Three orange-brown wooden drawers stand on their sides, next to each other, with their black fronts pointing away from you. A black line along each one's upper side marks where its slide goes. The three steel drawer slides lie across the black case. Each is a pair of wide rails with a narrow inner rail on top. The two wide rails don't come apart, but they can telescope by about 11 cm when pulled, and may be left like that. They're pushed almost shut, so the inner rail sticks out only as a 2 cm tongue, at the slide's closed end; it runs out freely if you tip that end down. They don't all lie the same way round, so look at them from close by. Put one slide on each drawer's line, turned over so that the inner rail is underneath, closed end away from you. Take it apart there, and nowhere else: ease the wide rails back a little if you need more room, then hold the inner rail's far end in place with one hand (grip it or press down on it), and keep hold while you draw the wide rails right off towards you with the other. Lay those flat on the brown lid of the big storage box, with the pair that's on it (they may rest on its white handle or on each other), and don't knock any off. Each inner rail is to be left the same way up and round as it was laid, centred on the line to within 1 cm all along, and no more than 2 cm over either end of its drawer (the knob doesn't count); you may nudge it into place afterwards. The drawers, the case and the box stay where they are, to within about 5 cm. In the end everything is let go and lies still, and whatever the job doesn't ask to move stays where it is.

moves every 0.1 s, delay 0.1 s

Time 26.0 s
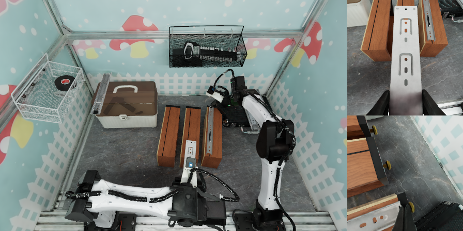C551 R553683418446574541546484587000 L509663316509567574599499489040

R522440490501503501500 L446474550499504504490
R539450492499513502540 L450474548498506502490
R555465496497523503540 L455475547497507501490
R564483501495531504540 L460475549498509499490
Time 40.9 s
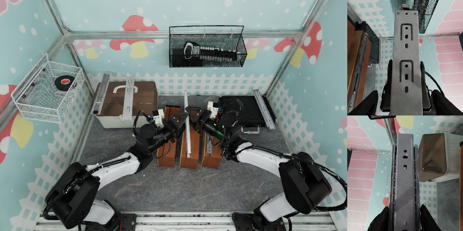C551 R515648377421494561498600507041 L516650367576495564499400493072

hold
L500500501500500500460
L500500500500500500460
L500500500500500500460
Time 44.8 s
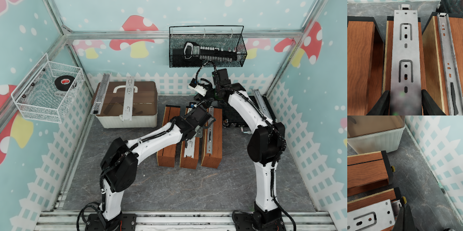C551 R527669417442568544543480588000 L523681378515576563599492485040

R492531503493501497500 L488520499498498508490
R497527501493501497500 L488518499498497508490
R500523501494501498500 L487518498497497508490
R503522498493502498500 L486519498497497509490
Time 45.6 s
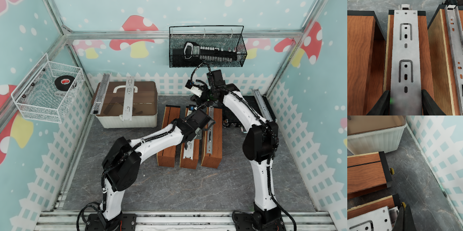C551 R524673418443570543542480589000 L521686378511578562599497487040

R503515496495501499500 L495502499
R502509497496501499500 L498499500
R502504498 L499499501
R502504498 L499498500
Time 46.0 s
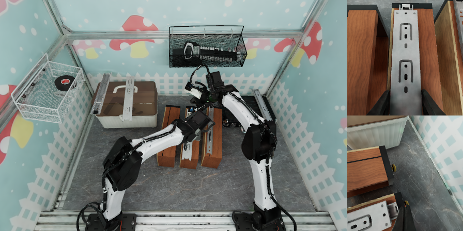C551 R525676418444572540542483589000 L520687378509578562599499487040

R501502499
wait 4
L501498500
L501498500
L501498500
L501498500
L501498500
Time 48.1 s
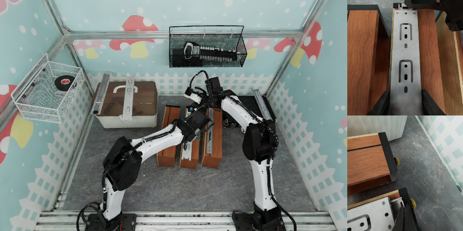C551 R525684417444573540543484589000 L520687378508578562599499488040

R494506498 L501498499
R495506497 L502498499
R496506496 L502499498
R498511493497499497500 L502499498
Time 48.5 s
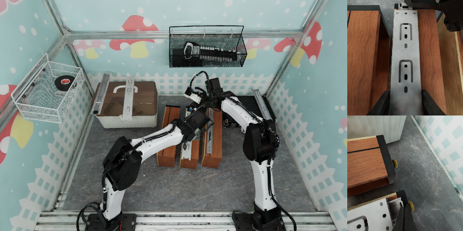C551 R525684417443571541543483588000 L520687378508578562599499488040

R500517490494500496500 L502499499
R504528484490501493500
R508538478486501491500
R510543476483501490500
R511548473481501489500
R510547474482501489500
R510547474482501489500
R510547474482501490500 L499499495498500500490
R510547474482501490500 L498499491497499500490
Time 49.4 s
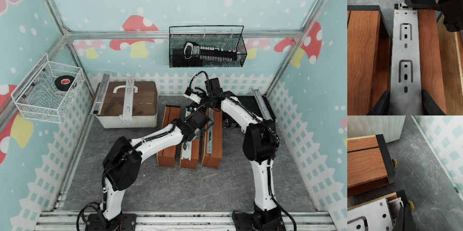C551 R525684417444572542544483588000 L520687378508578562599499488040

R510547474482501490500 L496498479497498500490
R510547474482501490500 L495498469498497500490
R510547474482501490500 L493499457499497500490
R510547474482501490500 L492500452499497500490
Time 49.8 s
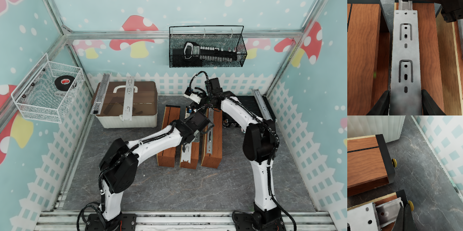C551 R525684417444572542544482588000 L519685371509580560599497488040

R510547474482501490500 L491501451500496501490
R510547473482501490500 L491502452500496502490
R511547474482501490500 L490504453500496502490
R510547474481501491500 L489505453500496502490
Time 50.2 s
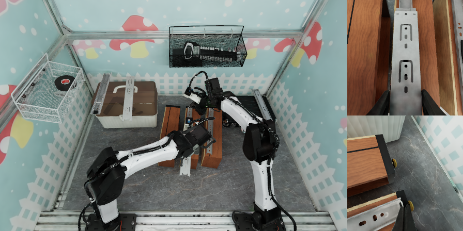C551 R525684417445572542544482588000 L517684357510580559599496489040

R510547474481501491500 L488506453501496503490
R510547474482501491500 L487508452501496503490
R511547474482501491500 L486509452501496504490
R511547474482501491500 L485509453501496504490
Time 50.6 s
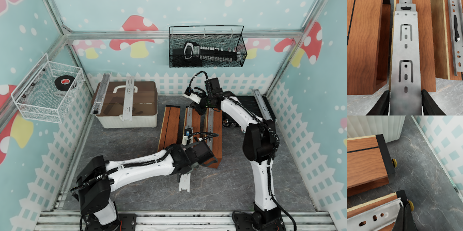C551 R525684417445572542544482588000 L516683339511580560599494489040

R511547474482501491500 L484509453501496505490
R511547474482501491500 L483510453501496505490
R510547474482501491500 L483510453501496506490
R510547474482501491500 L484510454501497506490
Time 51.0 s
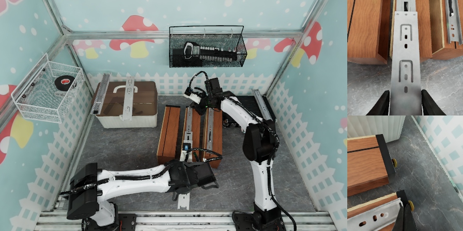C551 R525684417445572542544482588000 L514683324512579560599493490040

R510547474482501491500 L487511461501499506490
R510547474482501491500 L491511468501502506490
R510547474482501491500 L492511481501502506490
R510547474482501491500 L493510490501502507490
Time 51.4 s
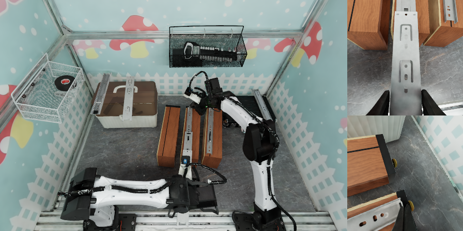C551 R525684417445572542544482588000 L514683314512579560599492490040

R511547474482501491500 L494510495501502507490
R511547474482501491500 L494510496501502507490
R510547474482501491500 L494510496501502507490
R510547474482501491500 L494510496501502507490
R511547474482501491500 L494510497501502507490
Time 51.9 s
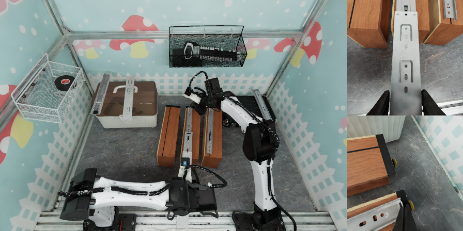C551 R525684417445572542544482588000 L513683313512579560599493490040

R511547474482501491500 L495509498500501506490
R511547474482501491500 L497508499500501505490
R510547474482501491500 L498506499500501504490
R510547474482501491500 L499504499
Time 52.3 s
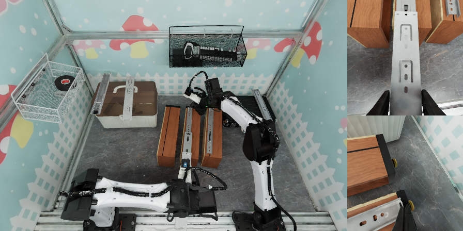C551 R525684417445572542544482588000 L512684312510578561599496489040

R510547474482501491500 L499503499
R511547474482501491500 L499502499
R510547474482501491500
R510547474482501491500
R510547474482501491500
R511547474482501491500
R511547474482501491500
R510547474482501491500
R510547474482501491500 L497501495499499500490
R510547474482501491500 L495501491499497500490
R510547474482501491500 L493501483499497500490
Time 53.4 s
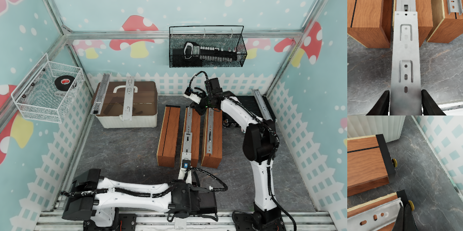C551 R525684417445572542544482588000 L512685312509578562599498488040

R511547474482501491500 L492501476499496499490
R510547475482501491500 L492500473499496499490
R510547475482501491500 L493499473499496499490
R510547475482501491500 L494498474500495498490
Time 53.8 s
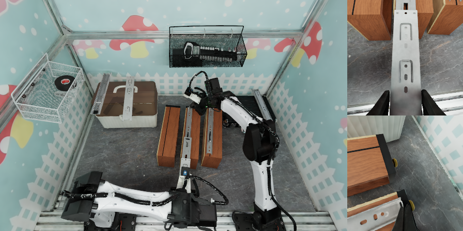C551 R525684417445572542544483588000 L511686304508579560599499487040

R510547475483501491500 L495496475500495497490
R510547475483501491500 L496494475500495497490
R510547475483501491500 L496494476500494496490
R510547476483501491500 L497494476500495497490
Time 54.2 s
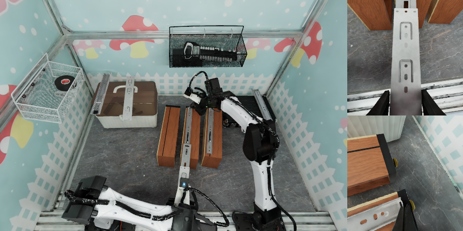C551 R525684417445572541544483588000 L509686295508580560599500486040

R510547476483501491500 L498494476501495496490
R510547476483501490500 L500493481501496496490
R510547476483501491500 L502494486501497496490
R511547476483501491500 L502493495501496496490
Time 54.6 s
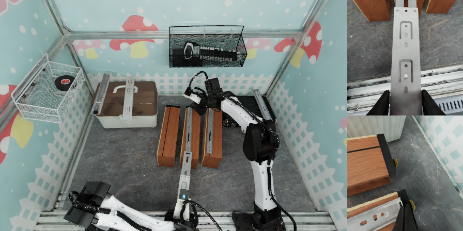C551 R525684417445572542544483588000 L508687286509580559599501484040

R511547476483501491500 L503493500501495496490
R510547476483500491500 L503493503501495496490
R510547476483501491500 L503493503501495496490
R510547476483501491500 L502493503502496496490
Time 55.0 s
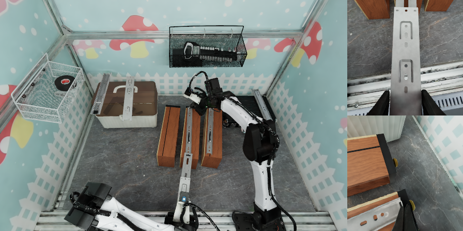C551 R525684417445572542544483588000 L509687285509580559599500484040

R510547476483501491500 L502493503502496496490
R510547476483501491500 L501494504502496497490
R510546476483501491500 L500495505502497498490
R510546476483501491500 L499496506503498499490
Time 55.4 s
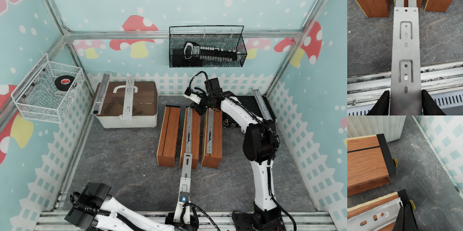C551 R525684417445572542544483588000 L510686284510581558599497486040

R510547476483501491500 L498497506503499500490
R511547476483501491500 L498497505503499500490
R510546476483501491500 L498497505503499500490
R510547476483501491500 L498497505503500500490
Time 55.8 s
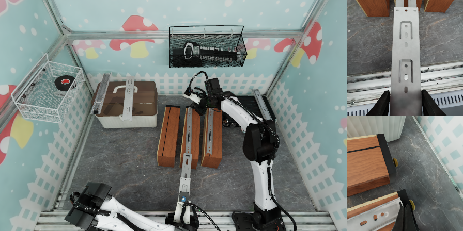C551 R525684417445572542544483588000 L509686284510581558599497487040

R510547476483501491500 L499497504
R510547476483500491500 L500497504
R510546476483500491500 L500497504
R510546476483500491500 L501497504
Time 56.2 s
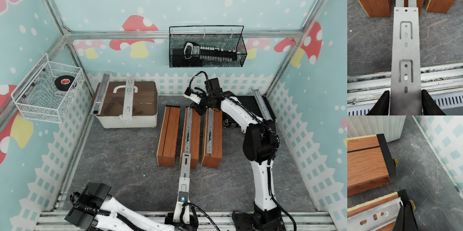C551 R525684417445572542544483588000 L509686284509581558599497488040

R510546476483501491500 L501498503
R510546476483500491500 L501498503
R510547476483500491500 L501498503
R510546476483500491500 L501498503
R510546476483500491500 L501498502
R510547476483500491500
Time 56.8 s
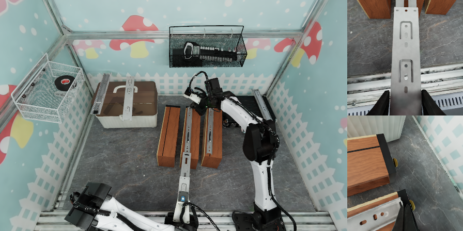C551 R525684417445572542544483588000 L509685285510580559599497488040

R510546476483500491500
R510547476483500491500
R510547476482500491500
R510547476482500491500
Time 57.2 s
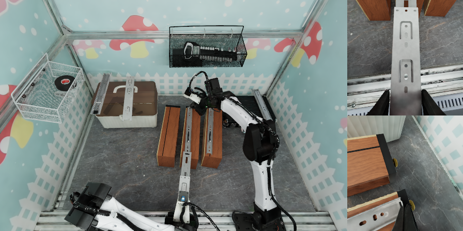C551 R525684417445572542544483588000 L509685285510579560599497487040

R510546476482500491500
R510547476482501491500 L498502495496499501490
R510547476483500491500 L496502491493499502490
R510546476483500491500 L495502488494498501490
R510547476483500491500 L494501484495497501490
R510547476483500491500 L492499479497498502490
R510547476483500491500 L492497475499500503490
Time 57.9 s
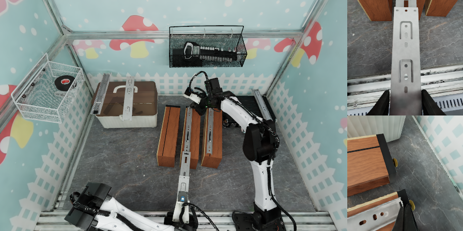C551 R525684417445572542544483588000 L508684284509579561599498487040

R510547475483500491500 L494479485505507504490
R510547476483500491500 L495461498510513505490
R508540478485500492500 L494449517510513504490
R507533481487500493500 L491444531508512503490
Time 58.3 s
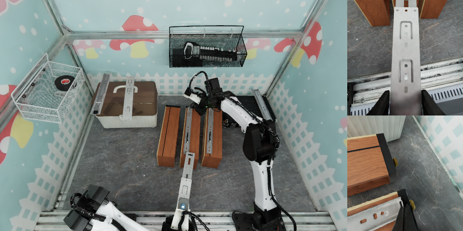C551 R525684417445572541544483588000 L508675282515574566597501477040

R504520485490499495500 L474451543504505502490
R500506490494499497500 L460461551501500502490
R499491493497498499500 L448474551499498504490
R497478497501498501500 L442485550499498507490
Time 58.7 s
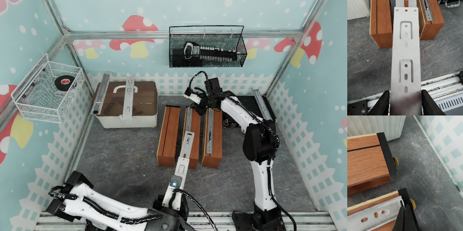C551 R525684416446574540544484588000 L498659298518571569597497477040

R505457494502498502500 L445489548498500508490
R513438491503499502500 L451490547497503507490
R536439491502505502540 L459488547497506504490
R556446490501511503540 L469487546496510501490
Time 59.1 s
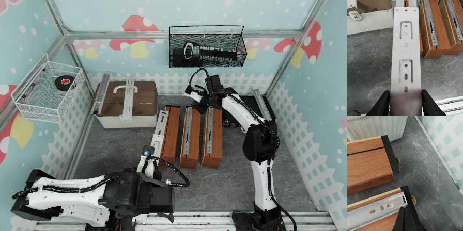C551 R526679414446575539544486588007 L478653315509570571599502485040

R575464493499518503540 L477484549498511498490
R581481497498522503528 L486481554500514494490
R577494500497523503520 L488480563502513492490
R573498503499524503506 L491479573505512490490
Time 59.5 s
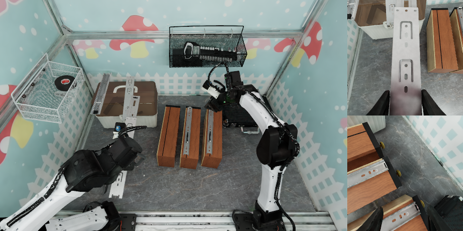C551 R549673412454577545560490579062 L455649332496572569600507498040

R573494506501524503500 L495480582507512489490
R575488507503525503500 L496477591510511488490
R576485509504525502500 L498475598512512488490
R576486508503525501500 L496473601515511488490
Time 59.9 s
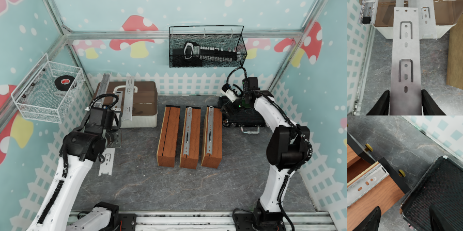C551 R576681413467580550581497559065 L438653353487580558599509509040

R575490508502524501500 L495472602516510489490
R575494507502524501500 L493471603517509490490
R576500506501524501500 L496479599517508490490
R576506506500525501500 L499488594516508491490
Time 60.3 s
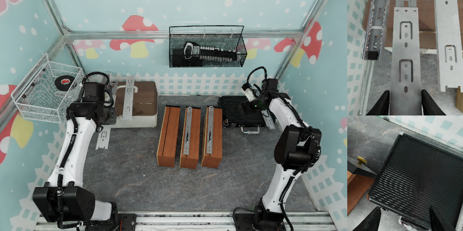C551 R598681414478581555592498539065 L429654375487582556599508510040

R576513507498525501500 L508499575514508491490
R576515508497525500500 L514504561514508491490
R565507509499521500500 L517506539511508490490
R554499508500517499500 L518507526508507490490
